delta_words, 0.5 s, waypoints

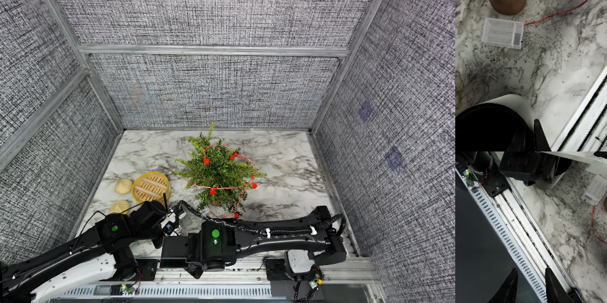R -89 645 145, -29 94 18, 53 1 85, 29. L -197 768 255, 42 86 30, 60 -1 -80, 10. Camera 860, 1 77 64, 100 -1 0

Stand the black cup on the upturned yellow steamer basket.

R tipaway 0 open 1 L left 75 up 101 away 97 tipaway 2 ccw 15 tipright 2 close 10
